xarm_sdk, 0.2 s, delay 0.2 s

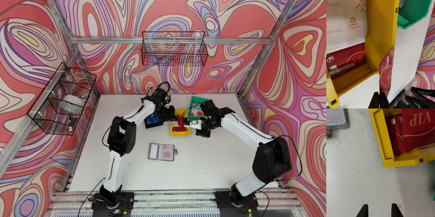R 319 -140 125, 21 29 -93, 96 -23 15, 28. L 408 -26 126, -1 -71 -71, 3 -70 71, 0. Camera -130 61 878, 64 -1 -77, -1 -100 0
right.set_servo_cartesian([318.8, -140.2, 124.9, 170.9, -18.8, 79.7])
right.set_gripper_position(259)
left.set_servo_cartesian([407.6, -25.7, 125.7, 134.9, 1.6, 1.1])
left.set_gripper_position(0)

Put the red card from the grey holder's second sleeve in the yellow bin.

right.set_servo_cartesian([355.4, -194.7, 127.6, 167.6, -9.6, 76.8])
right.set_gripper_position(197)
left.set_servo_cartesian([417.9, -28.0, 76.4, 140.0, 1.0, 2.8])
